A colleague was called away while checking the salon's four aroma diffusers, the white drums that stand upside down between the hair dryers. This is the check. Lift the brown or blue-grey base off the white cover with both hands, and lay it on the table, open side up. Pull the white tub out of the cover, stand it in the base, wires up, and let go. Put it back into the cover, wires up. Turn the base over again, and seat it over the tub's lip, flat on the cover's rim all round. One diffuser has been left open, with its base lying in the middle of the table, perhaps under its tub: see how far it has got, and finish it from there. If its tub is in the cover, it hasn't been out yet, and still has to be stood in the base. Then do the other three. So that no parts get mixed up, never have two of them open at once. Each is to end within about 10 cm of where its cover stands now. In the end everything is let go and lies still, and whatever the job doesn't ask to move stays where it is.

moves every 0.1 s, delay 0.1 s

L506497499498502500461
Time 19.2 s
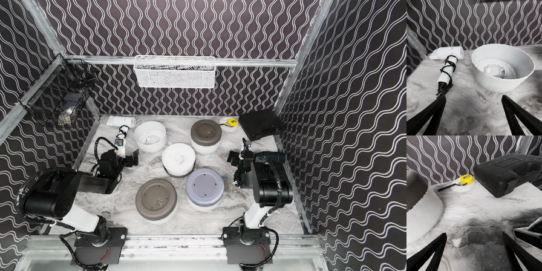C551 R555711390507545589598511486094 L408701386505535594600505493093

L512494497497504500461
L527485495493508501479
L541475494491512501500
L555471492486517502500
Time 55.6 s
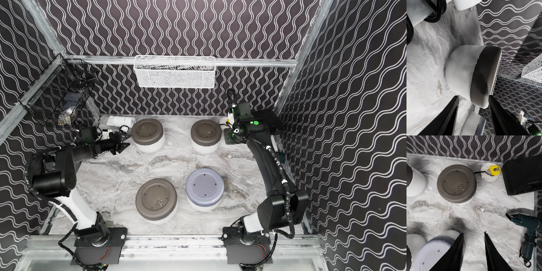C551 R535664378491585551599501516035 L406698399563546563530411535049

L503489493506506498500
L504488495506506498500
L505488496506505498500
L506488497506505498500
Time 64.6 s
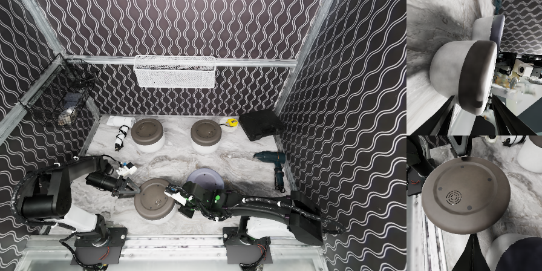C551 R475698318434571525535500594000 L435696326589542483541409493060

R501504500 L500500500500500500465
R501504501 L500500500500500500465
R499503501 L501497499499499498481
R498502501 L502496499499499498486
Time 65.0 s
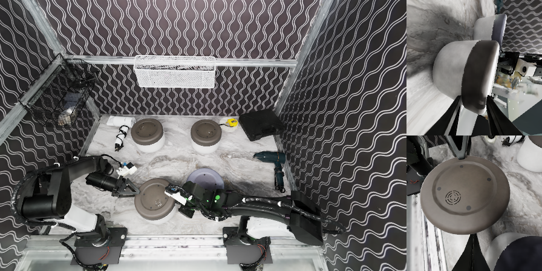C551 R476698318435572525535500594000 L434697326588543483542410492040

R498502500 L502497499499499498486
R498501500 L502497499499499498486
R498501500 L502497499
R498500500 L501497500
R498499500 L502497500
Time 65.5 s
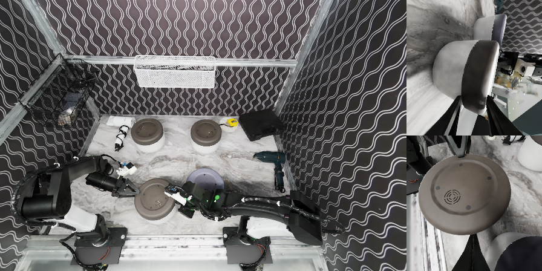C551 R476699318435572525535500594000 L434697326589543483542410492040

R498499500 L501496500
R498497500 L501495500
R498495500 L501494500
R498490500501499504500 L501488500
R498484500501499506500 L501483500
R498477500502500508500 L502477500
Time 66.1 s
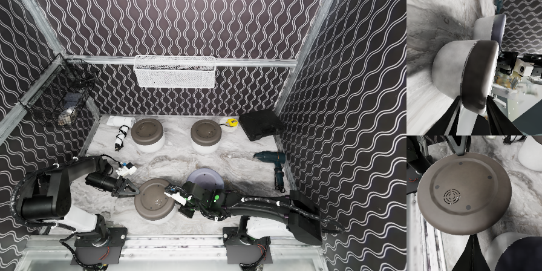C551 R476699318436572524535499594000 L434696326589543483542410492040

R498471501503500511500 L502474501
R499470501503500511500 L501473501
R499471501503500511500 L501474502
R502476500503500509500 L501479502
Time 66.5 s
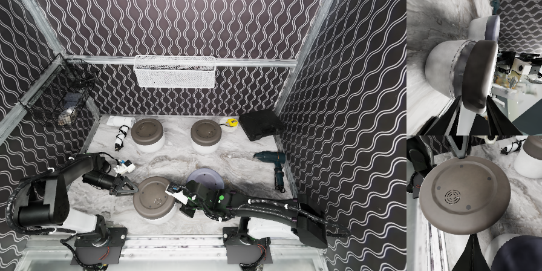C551 R476693318430566526535500594000 L435689325589543483542410492039

R505480500502500508500 L501483502
R507486499502500505500 L501489502
R508492499501500503500 L500493502
R507498498 L499497503
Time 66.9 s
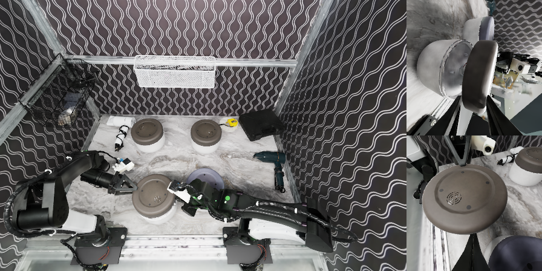C551 R477687318426561527535500594000 L435685325590540483540408494039

R506502498 L498498503502501502490
R506504499 L498499504503502502490
R506504499 L498499504503502502490
R506505499 L498500504503502502490
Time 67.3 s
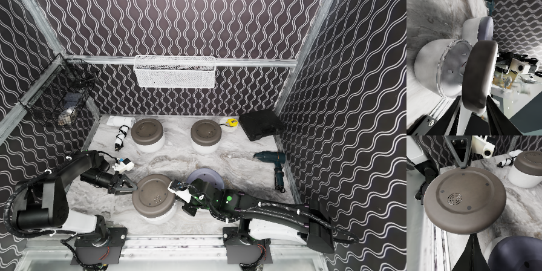C551 R477686318425560528535500594000 L435685325590540483539408495039

R506505498 L498501502
R506507498 L498503501
R507509499499501497500 L498503500
R507510500499501497500 L498503500
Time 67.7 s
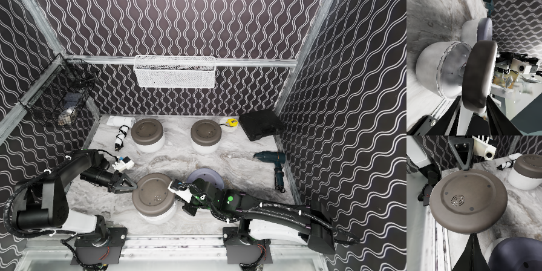C551 R477685318423558527534500594000 L435684326590540484540409492039

R506509500499501497500 L499503500
R504507500499501497500 L499502500
R503505500
R503504500
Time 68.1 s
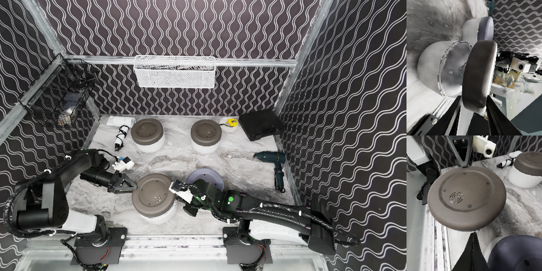C551 R478686318424559527534500594000 L435685326589541483541409492039

R502503500
R501502500
hold
hold
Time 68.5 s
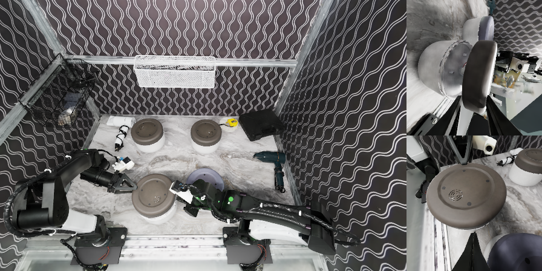C551 R478687317425560527534500594000 L435685326589542483541409492039

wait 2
R503497509498504500534
R506494517497507499534
R514486537492516499521 L501497503503501500490
R518477551489523499500 L502493505507502500490
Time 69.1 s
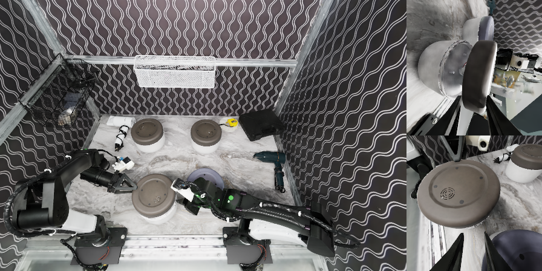C551 R481688323429563531542502591034 L435685326589542483541409492039

R525469568485530501500 L504484511517507501490
R531469574481532501500 L506476516527511501490
R536470581477534502500 L508466523540515501490
R537470582475533504500 L509460526548517501490
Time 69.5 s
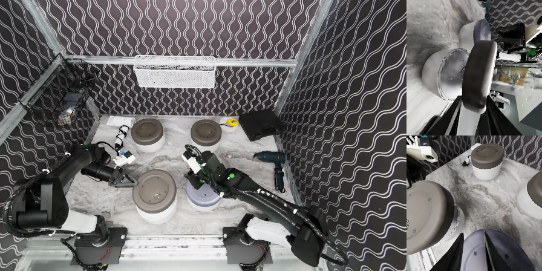C551 R489678347442568546570512571034 L436680330588545484541412474039

R536472580475530507500 L511459531557519501490
R535473576475527508500 L513459537564521500490
R528478567476523509500 L514464543572522501490
R521482559478519510500 L514466549577522501490
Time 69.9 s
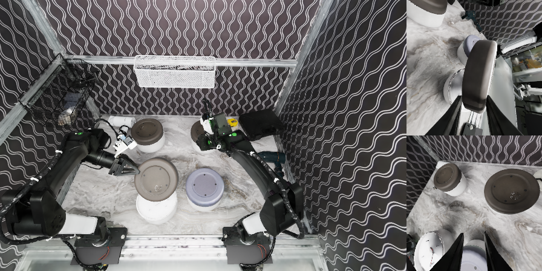C551 R502667379456575550589528536034 L440667340585553493531441425039

R510492540481514509500 L515472553583521501490
R502499527483510508500 L516473558587520501490
R491507509487505505500 L517479560589518502490
R484511500491503504500 L517485561590516502490
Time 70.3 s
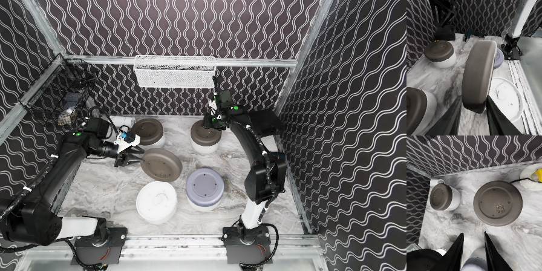C551 R506663396458579545591539516034 L444661352585551513511507401039

R480514494494501502500 L516490561588513503490
R475514494496500502500 L515488561588510502490
R474518495 L515486558585507501490
R476519499 L515487555582506500490
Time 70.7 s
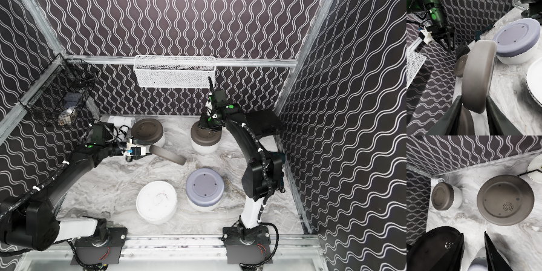C551 R501666395457580541590542512034 L449666365587538531496568427039

R480517502 L513489548575504500490
R481515504 L511487542570502500490
R485513504 L508481532559500499490
R488511503 L506474522549499498490
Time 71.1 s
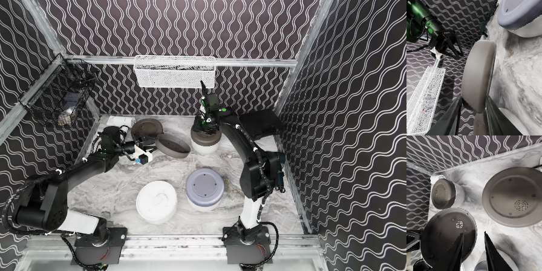C551 R495669394456581540590543512034 L452674377589523540491594467039

R493509503 L503467513537498497490
R495507503 L501465507528498497490
R496506503 L499471504520498497490
R496507502 L499478503515498497490
